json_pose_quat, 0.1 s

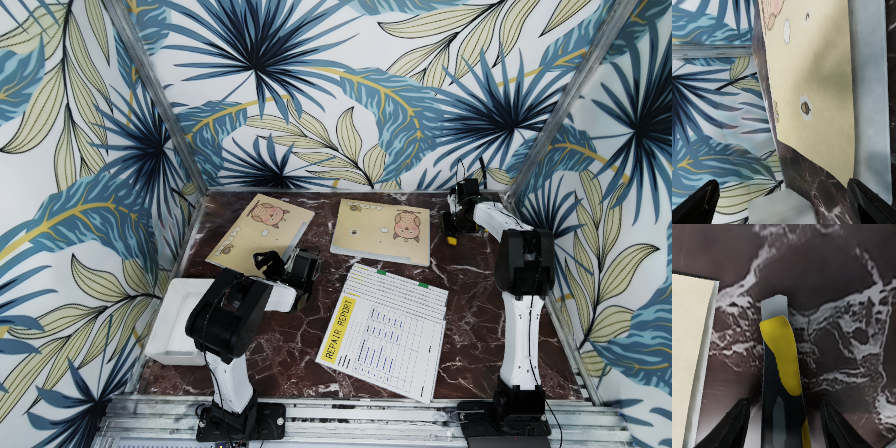R 559 -311 18, 41 0 -91, 0 -100 0, 54. L 386 291 68, 64 67 -37, -26 -27 -93, 92. Camera -105 79 896, 62 0 -79, -1 -100 -1
{"right": {"position": [0.559, -0.311, 0.018], "rotation": [0.001, 0.978, -0.002, 0.207], "gripper": 0.054}, "left": {"position": [0.386, 0.291, 0.068], "rotation": [0.521, -0.768, 0.309, -0.209], "gripper": 0.092}}

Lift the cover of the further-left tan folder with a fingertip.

{"right": {"position": [0.560, -0.311, 0.018], "rotation": [0.001, 0.978, -0.002, 0.208], "gripper": 0.055}, "left": {"position": [0.386, 0.289, 0.061], "rotation": [0.519, -0.769, 0.306, -0.212]}}
